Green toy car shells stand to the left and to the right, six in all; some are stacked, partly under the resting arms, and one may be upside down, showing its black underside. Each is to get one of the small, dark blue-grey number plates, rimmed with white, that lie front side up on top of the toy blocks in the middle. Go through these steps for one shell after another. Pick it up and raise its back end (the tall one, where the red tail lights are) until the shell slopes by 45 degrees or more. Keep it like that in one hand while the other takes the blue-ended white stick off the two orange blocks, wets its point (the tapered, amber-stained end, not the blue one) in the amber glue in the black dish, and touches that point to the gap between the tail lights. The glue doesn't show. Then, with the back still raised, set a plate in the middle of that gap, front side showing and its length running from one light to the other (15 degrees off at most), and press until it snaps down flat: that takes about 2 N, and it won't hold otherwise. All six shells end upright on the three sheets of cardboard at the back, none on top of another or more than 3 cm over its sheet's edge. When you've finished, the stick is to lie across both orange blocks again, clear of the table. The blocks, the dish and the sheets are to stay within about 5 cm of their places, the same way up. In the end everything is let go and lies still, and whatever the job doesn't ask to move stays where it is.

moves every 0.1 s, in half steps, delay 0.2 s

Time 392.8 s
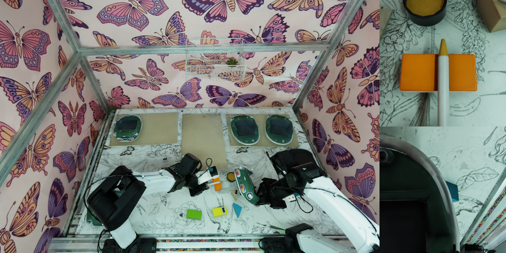C551 R562690314455589496507499400019 L518712339563576513523497403024

L488430514499500506500
L458460524496500518500
L430488534490500530500
L423506531490502533500
L419514529488504537500
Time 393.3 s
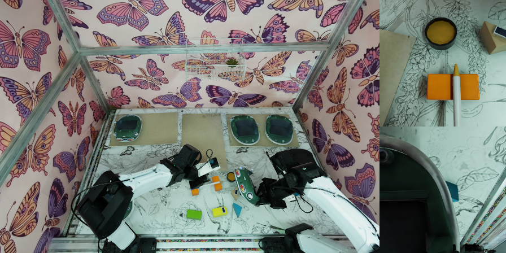C551 R562690314455589496507499400019 L517699344564575516524501403024

L417524526485508539500
L415530527483508541500
L410532531484508542500
L408532528484508542500
L412530527484508542500
